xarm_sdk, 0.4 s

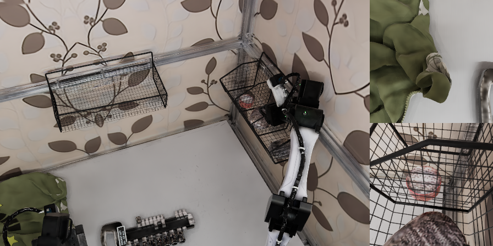R 439 -528 372, 83 8 -55, 9 -100 -1, 49. L 335 189 170, 60 0 -80, -2 -100 -1, 93. Camera -200 -15 1162, 63 -22 -74, -35 -94 -1
right.set_servo_cartesian([438.5, -528.0, 372.0, -179.2, -56.6, 4.5])
right.set_gripper_position(448)
left.set_servo_cartesian([335.2, 189.5, 170.4, -179.3, -37.2, -1.4])
left.set_gripper_position(847)

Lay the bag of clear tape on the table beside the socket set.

right.set_servo_cartesian([391.4, -515.6, 429.2, -178.4, -57.0, -12.8])
right.set_gripper_position(773)
left.set_servo_cartesian([335.2, 189.4, 170.1, -179.2, -37.2, -1.4])
left.set_gripper_position(850)
